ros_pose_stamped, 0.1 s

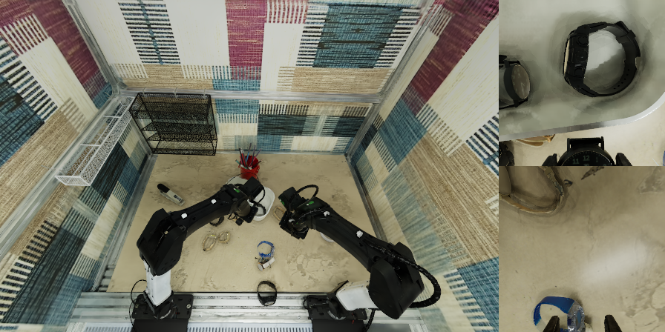R 247 -152 104, 14 8 -99, -51 -85 -14, 31. L 317 18 99, 23 -14 -96, -55 -84 -1, 38. Camera -60 18 894, 62 -1 -78, 0 -100 2
right_pose: {position: {x: 0.2469, y: -0.1522, z: 0.1045}, orientation: {x: -0.959, y: 0.271, z: -0.055, w: 0.058}}
right_gripper: {position: 0.0314}
left_pose: {position: {x: 0.3168, y: 0.0184, z: 0.0987}, orientation: {x: 0.949, y: -0.284, z: 0.133, w: 0.034}}
left_gripper: {position: 0.0384}

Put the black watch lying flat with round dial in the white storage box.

right_pose: {position: {x: 0.2083, y: -0.1346, z: 0.1142}, orientation: {x: -0.992, y: 0.057, z: -0.052, w: 0.100}}
right_gripper: {position: 0.0302}
left_pose: {position: {x: 0.3829, y: 0.0237, z: 0.1098}, orientation: {x: 0.980, y: -0.149, z: 0.131, w: 0.014}}
left_gripper: {position: 0.0000}
